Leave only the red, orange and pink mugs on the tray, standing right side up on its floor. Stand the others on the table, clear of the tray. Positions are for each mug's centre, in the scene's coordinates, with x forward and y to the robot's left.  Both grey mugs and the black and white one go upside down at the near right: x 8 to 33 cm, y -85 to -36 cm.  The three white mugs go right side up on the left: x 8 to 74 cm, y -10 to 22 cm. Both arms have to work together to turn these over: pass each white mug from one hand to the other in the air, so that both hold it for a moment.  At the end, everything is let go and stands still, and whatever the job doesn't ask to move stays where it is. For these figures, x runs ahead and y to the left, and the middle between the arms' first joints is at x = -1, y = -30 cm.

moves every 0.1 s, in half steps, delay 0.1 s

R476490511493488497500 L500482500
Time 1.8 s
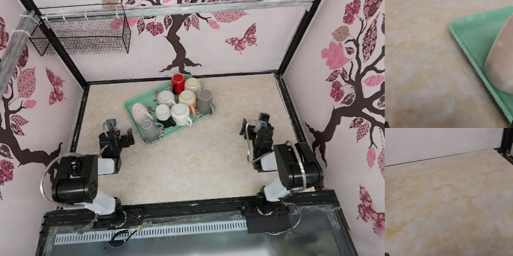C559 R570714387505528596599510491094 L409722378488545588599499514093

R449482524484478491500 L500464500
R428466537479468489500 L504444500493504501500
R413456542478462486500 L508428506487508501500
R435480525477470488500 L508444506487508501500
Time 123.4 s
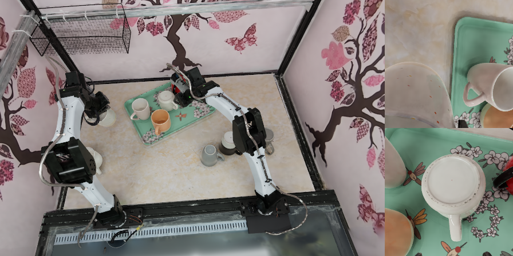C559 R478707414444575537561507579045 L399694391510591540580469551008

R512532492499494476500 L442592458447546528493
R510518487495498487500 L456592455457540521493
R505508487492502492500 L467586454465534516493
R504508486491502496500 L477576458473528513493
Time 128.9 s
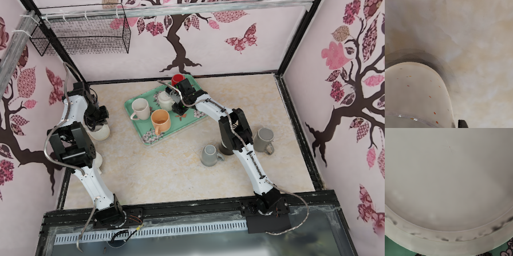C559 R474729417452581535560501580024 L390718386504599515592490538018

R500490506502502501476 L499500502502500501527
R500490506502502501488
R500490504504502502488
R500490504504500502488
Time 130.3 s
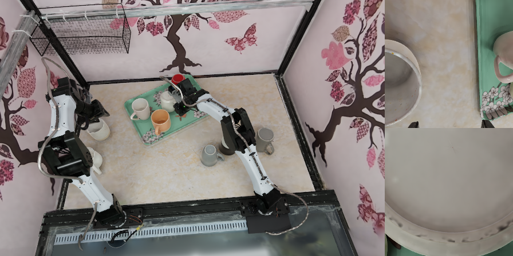C559 R476724411449580531570517569013 L399698382527592530584463539045

R476352501504512558490 L556452491520496463500
R477360493501512559490 L559446494523496460500
R485364474493512562490 L568438492527494457500
R485356470492512566490 L571428495532494455500
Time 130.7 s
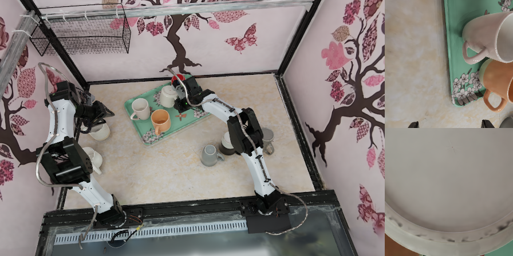C559 R476714407438571532572538558013 L408693378543582537574444538045

R481344473493512569490 L574426499535494454500
R481356488502506557490 L555440504528498464500
R480356485501502559490 L556442506526498463500
R483360478499502560490 L560440506529498462500
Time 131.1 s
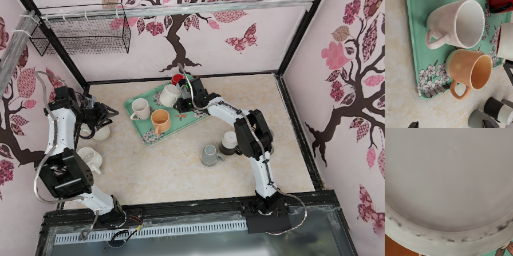C559 R475706404428562532569555548013 L414687377552572546563431536045

R490362461491500563490 L574436499531498457500
R491354455490500565490 L581424497535498454500
R489346454491496568490 L580416501537498453500
R488360471501494555490 L555430508530500465500
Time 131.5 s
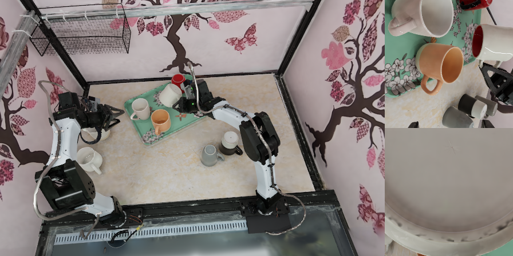C559 R475699397419551529558574533013 L425682374562556555547418531045

R490360468501492555490 L553430509531500463500
R494364463496490555490 L558428507533500462500
R498366447491488557490 L571426497535500458500
R499362441488486560490 L575410497538500455500
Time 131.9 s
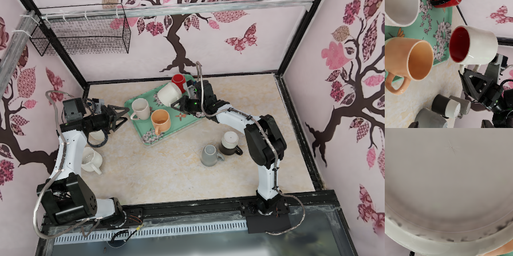C559 R474692392411539525544587521013 L433678373568541561531409527045

R500356437488484560490 L571400502542500457500
R502356434486480559490 L567400500543498455500
R501356431487476557490 L566398497543498455500
R502360427488472556490 L565396495545496456500
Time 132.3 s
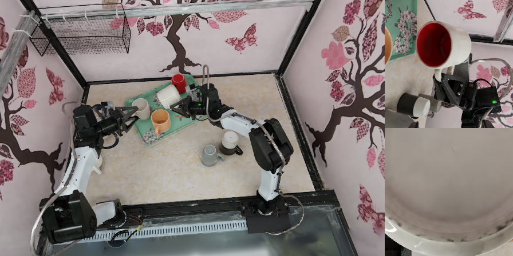C559 R474682384404521516522598501013 L447671371574516566507402516045

R506366424486470553490 L561390495546492457500
R507384438498476540490 L538402497539492469500
R507400453509482530490 L513416499535492480500
R507412468520488524490 L496430500528492490500
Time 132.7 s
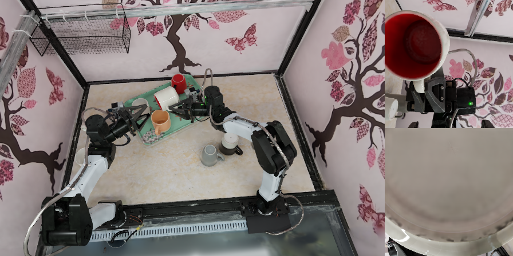C559 R474676379401510508509599488013 L454665371574500567493401508045

R509424473525490519490 L494448498524496495500
R508432475526492515490 L496460494520498498500
R508436475526492515490 L499466493518498499500
R506440481525494513490 L498472495515498500500
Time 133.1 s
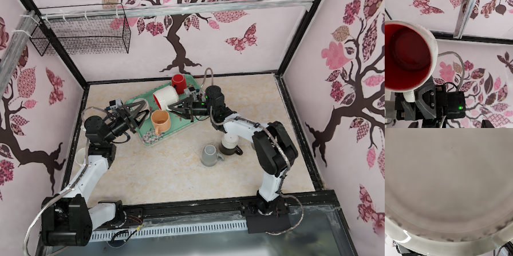C559 R475672377400507506506599489013 L454661371573495569491400502045

R505454489521496511490 L500480496511500500500
R502476496515498506490 L501490498506500500500
R499496502508500501490
R500506506
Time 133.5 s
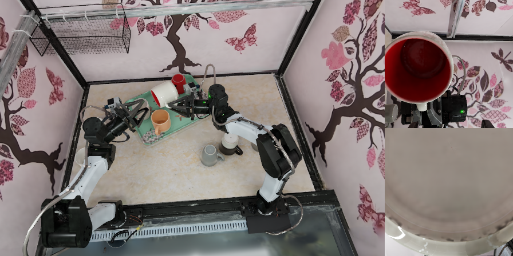C559 R475665375400500504500600499013 L453658371572491569490401497045

R500508506
R500508506
R500508506
R500508506
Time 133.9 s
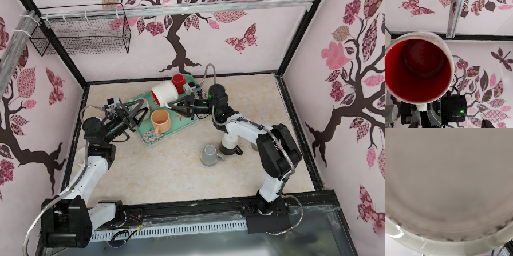C559 R475665375400500504500600500013 L453658371572491569490401497045

R500508506
R498508506
R498508504
R498506504
R498504504
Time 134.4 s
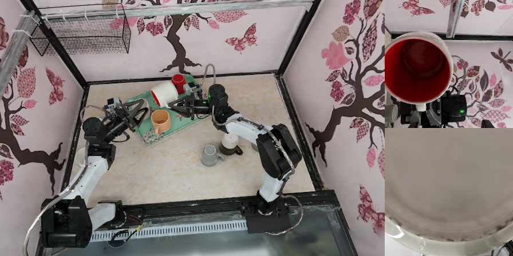C559 R475666375400501504501600499013 L453658371572491569490401497045

R498504504
R498502504
R498502504
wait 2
L506502518
L513500536
L523496559
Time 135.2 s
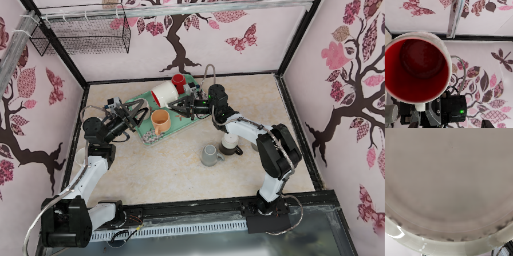C559 R475666375400502504502600499013 L453660372572493569490400499045

L532480568506500500500
L528466553513498501500
R500496500 L526462541514498502500
R500496500 L527462533514498502500
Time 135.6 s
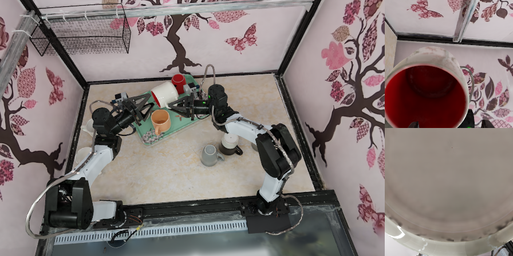C559 R475667375400502504502600499013 L458662381572495569491400503045

R500496500 L528462531513500501500
R500496500 L525468528511500500500
R500496500 L520472524509498499500
L517472522509498499500
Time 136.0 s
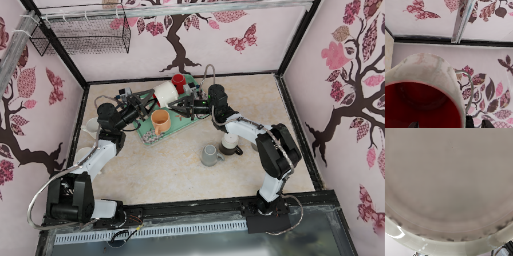C559 R475666375400502504502600499013 L462660384572494569491400501045

L517474520509500499500
L516474520509500499500
L513476516509500499500
L513474514509500499500
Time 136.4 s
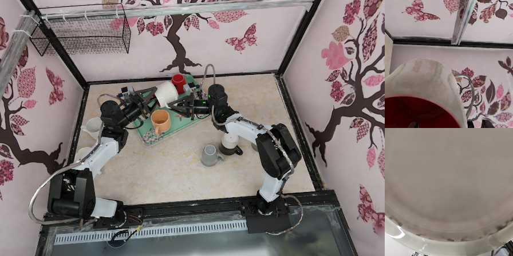C559 R475666375400502504502600499013 L464660387572494570491400501045

L513472514509500499500
L511472511509502499500
L508474508509502499500
L506478507509502499500
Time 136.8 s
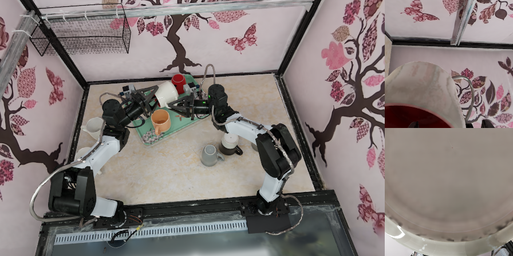C559 R475666375400502504502600499013 L465659388571494570491400500045

L506478507509502499500
L506478507509502499460
L505478504509502499460
L504480500506502500475
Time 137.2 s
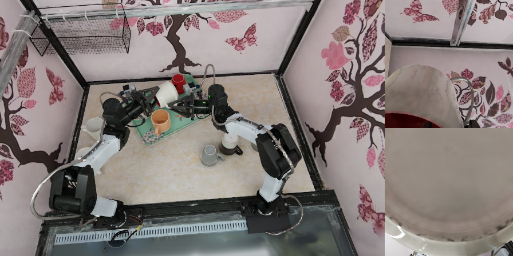C559 R475666376400501504501600498013 L465659389571493570492400498009

L505484498503502499492
L504488495503502499492
R501506498 L504492495501502498492
R501506498 L503492497
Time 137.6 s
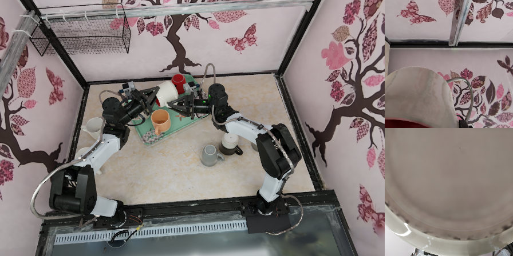C559 R475665376400501504501600500016 L465658389571493570492400497009

R501506498 L503492497
R499506497 L503494497
R501506498 L503494497
R501506498 L503494497
R501506498 L503494497
R501506498 L503494497
R499506497 L501494498
R499506497 L501494498
R501506498 L501494498
R502506501 L501494498
R502506501 L501494498
R500506500 L501494498
R501506498 L501494498
R501506498498500499532 L501494498
R500506500498500499532 L501494498
R500506500496500498525 L501494498
R500506500492500499500 L490494502507496503492
R500508500489500500500 L484492506507494503492
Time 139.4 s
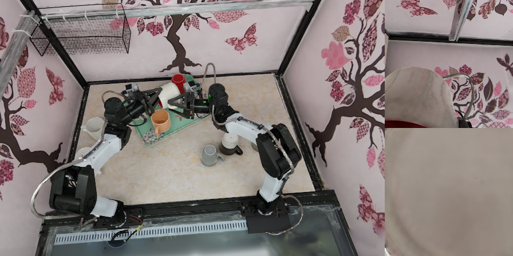C559 R475665376400500504501600503044 L467658388574493567490401501008

R500506500489500500500 L487492505507494503492
R500506500489500500500 L488494504507496503492
R522508499492500499500 L471496492505496509492
R545508497 L455500479503498514492
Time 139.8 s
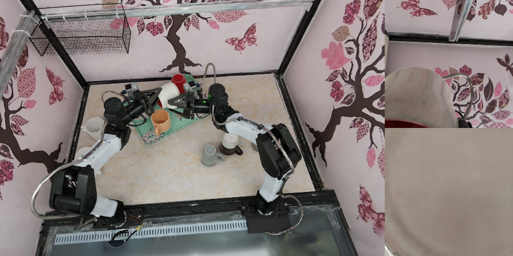C559 R476667376400501504501600499044 L465657388572493569492400499008

R571504495 L447514467495504526492
R589490494 L452534458487512536492
R572490493 L471544466484512532492
R570492488504494502500 L477560471477516534492
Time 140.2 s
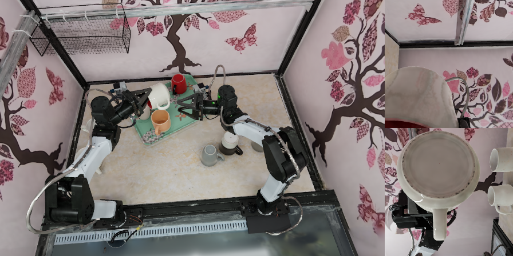C559 R488667377400502508501600498044 L455657385572503569506400499008

R570494484504492502500 L480574470474518537492
R565496484502492501500 L482570471475516533492
R542492487504494502500 L475572466474516537492
R515490485504492502500 L474580459471520542492
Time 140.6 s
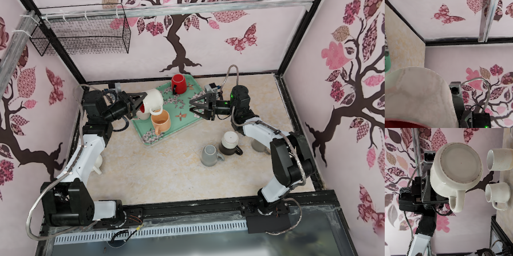C559 R497667377400501508501600498044 L451662383572519567521402506008

R504496486502492501500 L467584456469522548492
R502498490500494500500 L464596452466522549492
R502498490 L464614450458522548492
R501498492 L464626446454522548492
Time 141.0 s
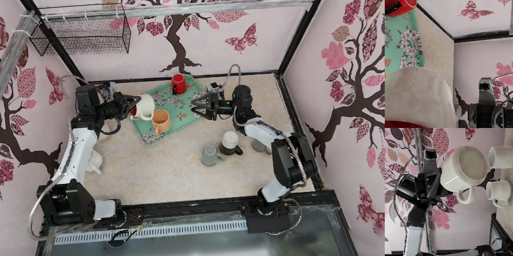C559 R497666375400501506501600498044 L443669381566544561548413510008

R502498494 L463622443454520548492
R502498496 L462614441456520549492
L460606440456520547492
L458604439455518546492
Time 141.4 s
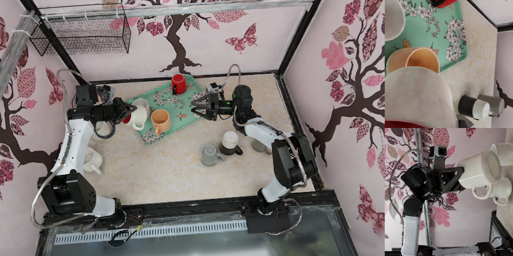C559 R497666374400501504501600499044 L436678378556564552568428516008

L456604438455518546492
L455604436453516545492
L455602436453516545492
L455602436453516545492
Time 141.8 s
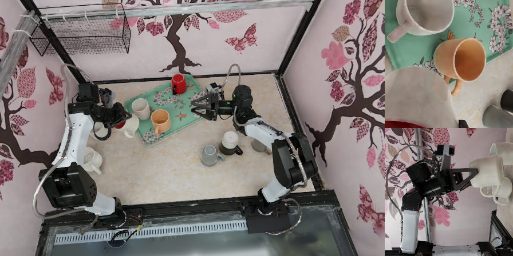C559 R497666374400501504501600499044 L427690374537584541586453519008

L458602435454516548492
L461600434454514548492
L465604433454514543492
L469612430452512541492
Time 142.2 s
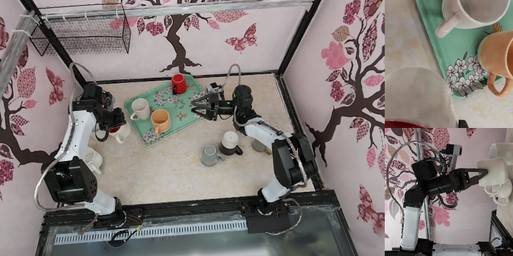C559 R498666375400501504501600499044 L421696373519592534595474518008

L477620430455508529492
L484616435460506518492
L491600444468504510492
L498580454472504505492
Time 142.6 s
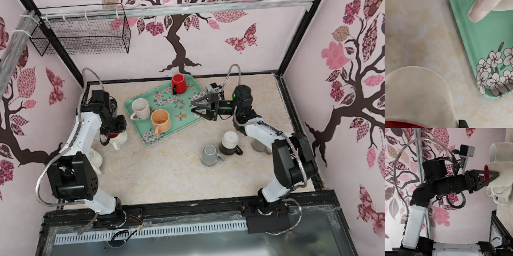C559 R498666375400501504501600498044 L417707369508596526598487518008

L500574454473504502492
L503570451472504499492
L505572446470502498492
L506572444470502498492
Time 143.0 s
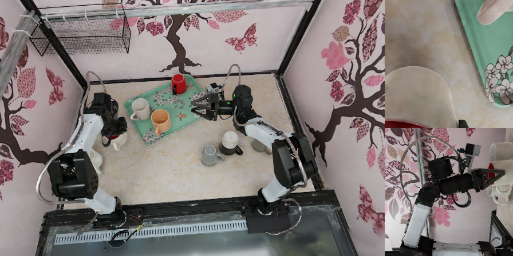C559 R498666375400501504501600498044 L417711371507596527598489516008

L507570442470502498492
L506564444470502498492
L506564444470502498492
L506564444470502498492
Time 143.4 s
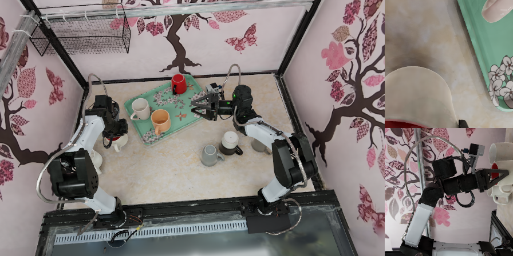C559 R498666375400501504501600498044 L417714371507596528598489516008

L507562442468502498492
L508558440468502498492
L508554440468500498492
L508552440468500498492
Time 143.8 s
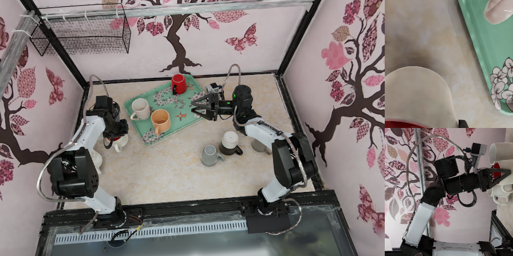C559 R498666375400501504501600498044 L416715371507596528598489516008

L507552438468500498492
L507552438468500498492
L507546442470500498492
L506528455477500499492
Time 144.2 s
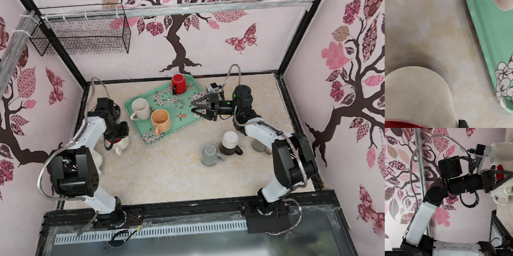C559 R498666375400501504501600498044 L417720367507598521598489517008

L502512468485500500492
L502502479492500499492
L502502486
L502500490
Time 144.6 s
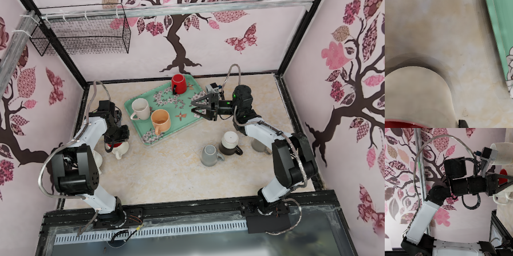C559 R498666375400501504501600498044 L417721364507599515598490518008

L502498496
L502498496
L502498496
L502498496
L502498496
L502498496
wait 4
